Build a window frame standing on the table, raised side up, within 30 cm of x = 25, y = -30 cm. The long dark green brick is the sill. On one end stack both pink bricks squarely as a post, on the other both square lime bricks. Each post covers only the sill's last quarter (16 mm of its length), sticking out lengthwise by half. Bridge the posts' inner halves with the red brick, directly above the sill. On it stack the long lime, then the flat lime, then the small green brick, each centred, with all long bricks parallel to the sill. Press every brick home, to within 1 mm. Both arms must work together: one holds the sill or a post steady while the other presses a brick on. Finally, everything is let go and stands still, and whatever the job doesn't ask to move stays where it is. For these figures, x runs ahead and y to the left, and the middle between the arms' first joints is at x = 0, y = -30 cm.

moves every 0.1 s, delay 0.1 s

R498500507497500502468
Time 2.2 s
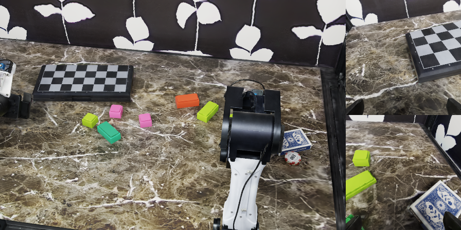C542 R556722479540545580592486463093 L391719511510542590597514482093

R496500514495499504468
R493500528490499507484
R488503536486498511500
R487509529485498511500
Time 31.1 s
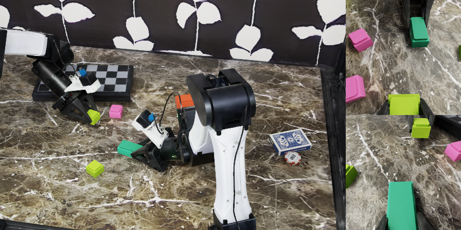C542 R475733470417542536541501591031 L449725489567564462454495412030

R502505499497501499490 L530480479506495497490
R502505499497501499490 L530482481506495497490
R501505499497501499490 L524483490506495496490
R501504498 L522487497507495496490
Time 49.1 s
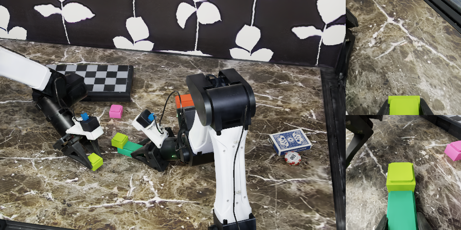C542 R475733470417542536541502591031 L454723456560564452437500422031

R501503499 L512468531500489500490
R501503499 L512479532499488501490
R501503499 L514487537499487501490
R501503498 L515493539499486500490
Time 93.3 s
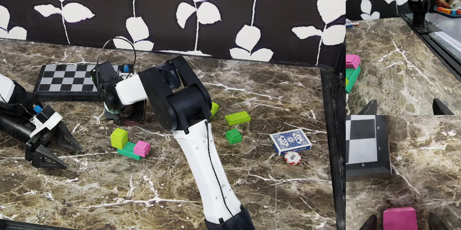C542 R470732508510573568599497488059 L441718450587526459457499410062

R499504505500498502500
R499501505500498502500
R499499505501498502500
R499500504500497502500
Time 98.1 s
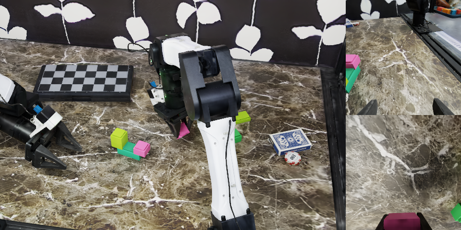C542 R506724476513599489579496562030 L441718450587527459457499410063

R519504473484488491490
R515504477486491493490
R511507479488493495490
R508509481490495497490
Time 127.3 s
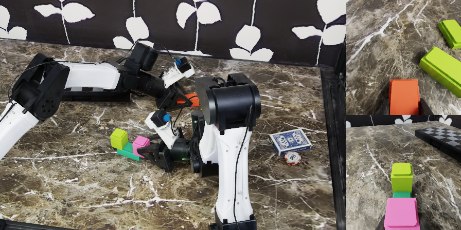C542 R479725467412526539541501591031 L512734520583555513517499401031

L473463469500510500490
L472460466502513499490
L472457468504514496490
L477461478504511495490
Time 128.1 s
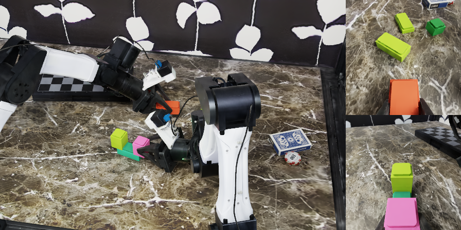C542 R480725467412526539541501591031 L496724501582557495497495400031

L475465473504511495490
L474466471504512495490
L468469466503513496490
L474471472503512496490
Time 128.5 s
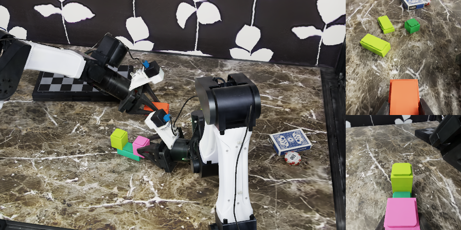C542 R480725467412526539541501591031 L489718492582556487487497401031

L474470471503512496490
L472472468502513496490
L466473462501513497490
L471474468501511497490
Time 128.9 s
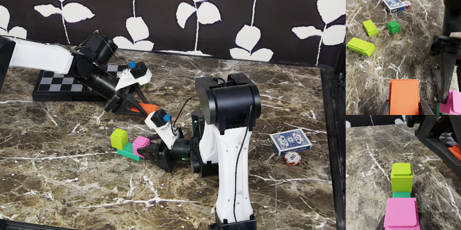C542 R480725467412527539541501591031 L481713485580556479476498403031

L471478467501513497490
L471484465501515497490
L471490466500514497490
L481499471499512497490
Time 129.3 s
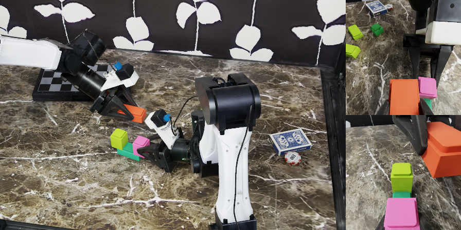C542 R480725467412527539541501591031 L474710477578556471465500406031

L491504478499509497490
L498507482500507497490
L500508485499506497490
L501509488499504497490
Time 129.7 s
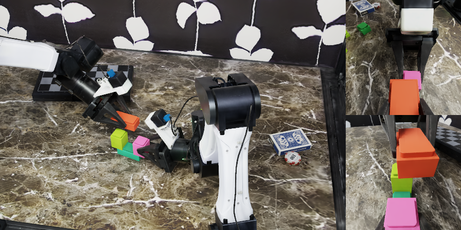C542 R480725467412527539541501591031 L472712474576556467460501408031

L504509489498503497490
L504510489498503498490
L504509491498502498490
L504508491497501498490
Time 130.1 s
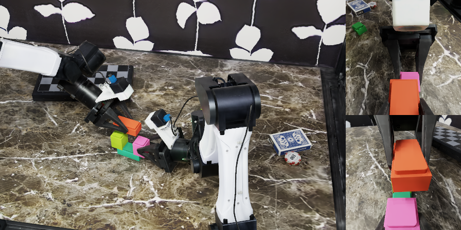C542 R480725467412527539541501591031 L474715472576555466458502409031

L502506492497501498490
L501506493497501499490
L500506493497501499490
L499505493497501499490
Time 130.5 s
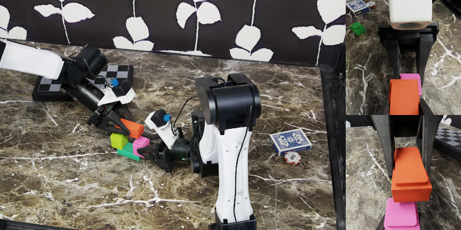C542 R480725467412527539541501591031 L475716472576555466458503409031

L498503493497501499490
L498502493496500499490
L498502493496500499490
L497502492496501499490
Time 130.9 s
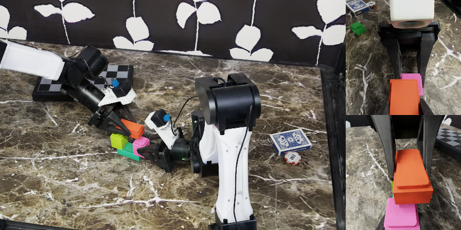C542 R480725467412527539541501591031 L475717472577555466458503409031

L498500494497501499490
L499498496
L499499497
hold
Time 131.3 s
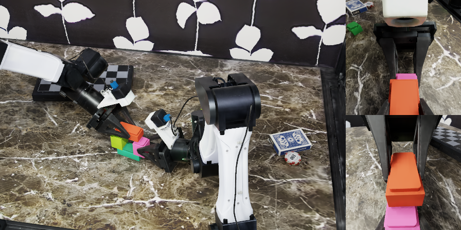C542 R480725467412527539541501591031 L474718470577553464457500410031

hold
L500498501
L500498501
L500498501
L500498501
L500498501
L500498501
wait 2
L501499500
L501500500
L501502500
L500504500500500501490
L500504500
L500504500
L500504500
L500504500
L500504500
L500503500
L500503500
L500503500
L500503500
L500503500
L500503500
L500502500
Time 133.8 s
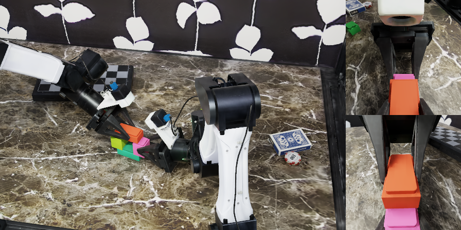C542 R480725467412527540541501591031 L474718470576553463457500410031

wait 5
L500501501
hold
L500501502
L501501502
hold
hold
hold
hold
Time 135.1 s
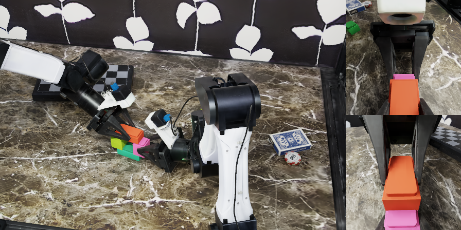C542 R480725467412527540541501591031 L474718470576553463457500410031

L499504500499500502490
L498508499499499503490
L496512499499499504490
L495515498498499505490
L495516498498499505490
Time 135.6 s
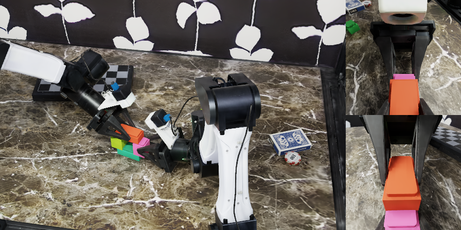C542 R480725467412527540541501591031 L474719470576553463457499410031

L495516498498499505490
L495514499499499504490
L495514499499499504490
L495514499499499504490
L495514498499499504490
L498507499500500502490
L501500500501500499490
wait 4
R500500499500500500514 L500501500501500500540
R500500499500500500514 L500501500501500500540
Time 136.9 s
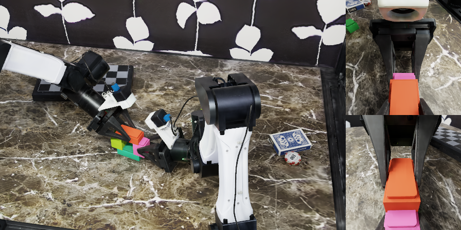C542 R480725467412527540541501591031 L474720470576554463457499410037

R500500499500500500512 L500500500501500499538
R499494503504499501500 L501492499500501497508
R498487506507499502500 L502488499500501496500
R498487506507499502500 L502488499500501497500
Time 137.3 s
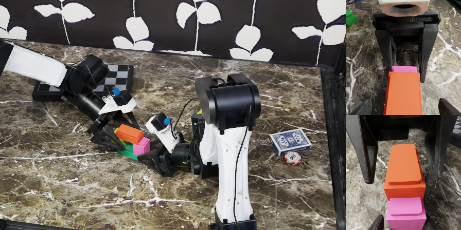C542 R480729465413531539543506590043 L474723470575556464458498409075

R497488505507499502500 L503488498500501497500
R498489504505499502500 L502489499500501497500
R503490501504499502519 L499490500499501494500
R509491498502499501519 L496492502498501492500
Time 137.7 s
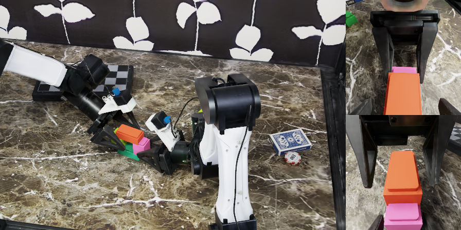C542 R480727466413528540542502591052 L474722470575555463457498410075

R519488493501501500511 L493495504497501490500
R528486488501502500500 L488500505496501489500
R530490486499508498500 L486504506495501488500
R529498488496513497500 L486509505495502487500
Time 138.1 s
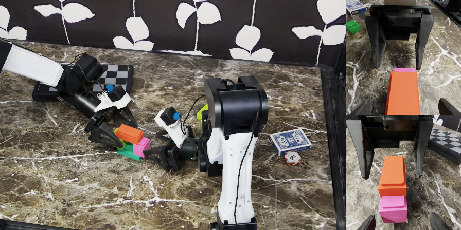C542 R489722466415526546548500588062 L472720472580546462458498409075

R527503491494518495493 L486514504494503487500
R529505498493523494493 L486519503493503488500
R532505503493527494500 L487519501494503489500
R534506505492528495500 L488516500495502489500
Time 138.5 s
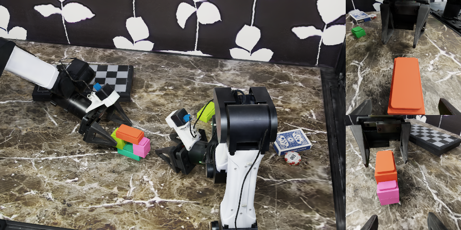C542 R495720464426530560562499578056 L468723474585534458456498410075

R536508505491530495500 L492512498496502492500
R536508506490530495500 L495509498498501495500
R532509511490531496500 L497508498498501498500
R528510515489531496500 L497508498
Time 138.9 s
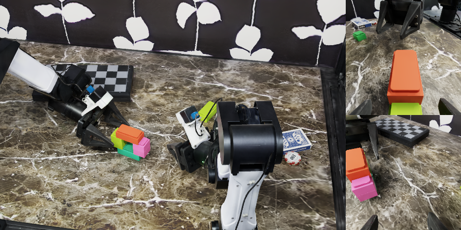C542 R505719467446536576581499558056 L467723474586527457455500411075

R523513519488531497500 L496509498
R521508524490532497500 L496509498
R522502530492533497500 L497509498
R523504529491533497500 L497506498
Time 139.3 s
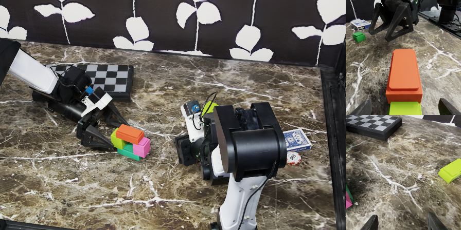C542 R507720473467544584593501536056 L467725474586526457455500411075

R524506527490534497500 L498503498
R524507525490533497500 L499502499
R524508524490533498500
R524508522490533498500
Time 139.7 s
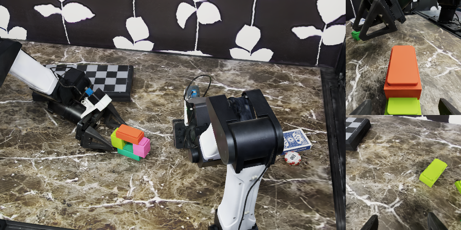C542 R511720484492550586600502509056 L466725474586526456455499411075

R523507521490533498500
R522507519490533498500
R522507518491532499500
R522508513491530499500
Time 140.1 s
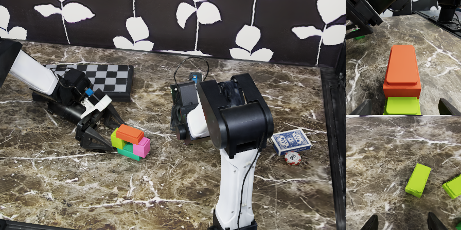C542 R514720494515556581598503480056 L466725474586526456455499411075

R520508506492524498500
R517507502492521498500
R515507501493518497500
R513506502494516497500
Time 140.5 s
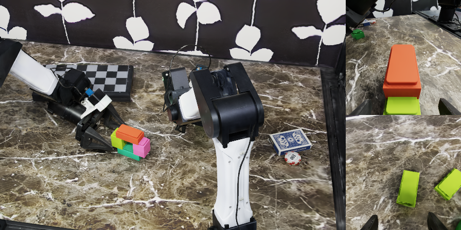C542 R517721498529561574592504461056 L466726474586526456455499411075

R511505500494514497500
R511504499495513497500
R510503500495512497500
R510503500495512497500
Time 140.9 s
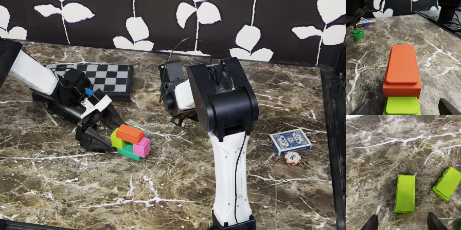C542 R519721501536564568587504451056 L466726474586526456455499411075

R509503499496510496500
R508503496496508496500
R508503494497506495500
R507502494497504495500
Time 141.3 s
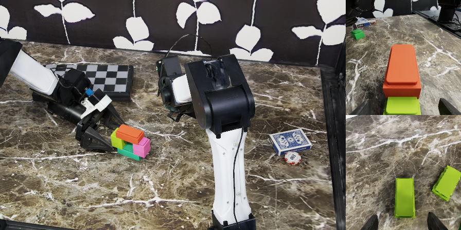C542 R519722502539566564584503446056 L466726474586526456455499411075

R506501495498503495500
R505500496498503496500
R505500496498503496500
R504500497498502496500
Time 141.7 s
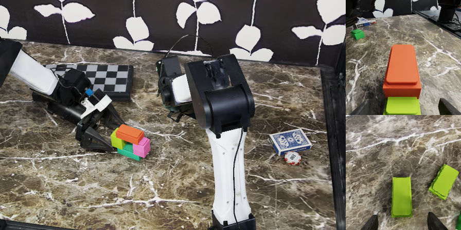C542 R520722501541566563583502444056 L466726474586526456455499411075

R503500498499501497500
R502501498
hold
hold
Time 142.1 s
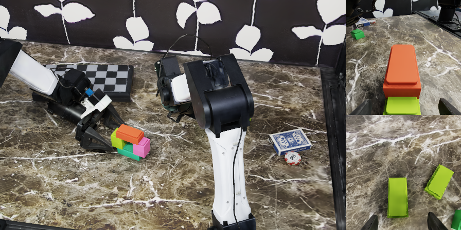C542 R521722501544565562582499443056 L466726474586526456455499411075

hold
hold
R503509508500499500506 L500500500500500500460
R505516515500499500506 L500500500500500500460
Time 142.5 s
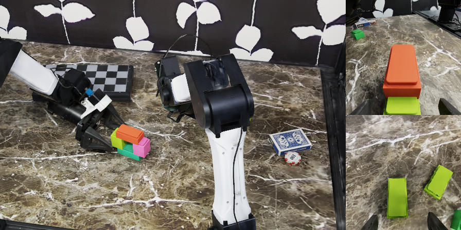C542 R521722501544565562582499443058 L466726474586526456455499411057

R507519519 L500500500500500500460
R507514521 L500500500500500500464
R505504518503499502500 L500500500500500500470
R503501517504499503500 L500500500500500500470
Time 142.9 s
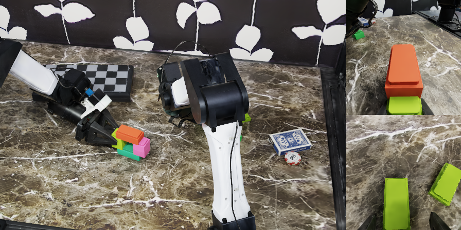C542 R523729504546566560582495443061 L466726474586526456455499411031

R501502515503498503500 L500500500500500500470
R502505513502498503500
R503506512501498503500
R502505511502498503500
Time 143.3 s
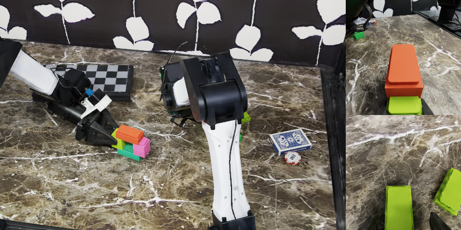C542 R524731506546565561582496443061 L466726474586526456455499411031

R501505511502498503500 L499501500
R500505511502498503500 L499502499
R500504509502499503500
R500501508502499503500
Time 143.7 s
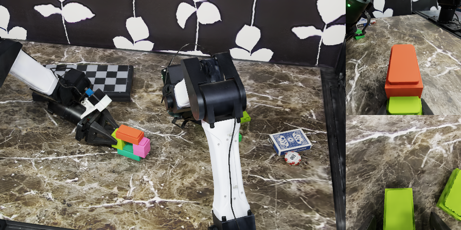C542 R525734508545565561582496443061 L466726474586526456455499411031

R500499507502499503500
R500499507501499503500
R500499507501499503500
R500499506501499503500
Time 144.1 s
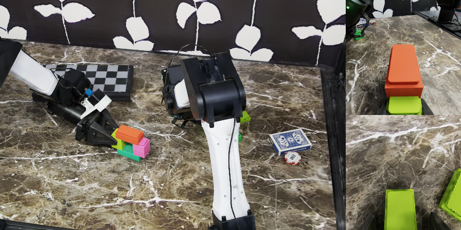C542 R524733508545565561582497443061 L466726474586526456455499411031

R501500504
R500500502
R499500502
hold
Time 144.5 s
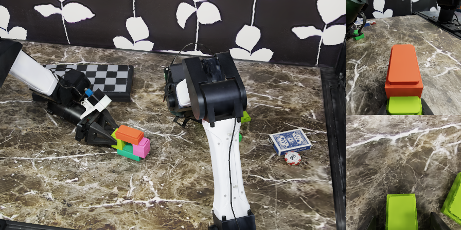C542 R525733509543566562582499443061 L466726474586526456455499411031

hold
hold
hold
R500500500500500500460
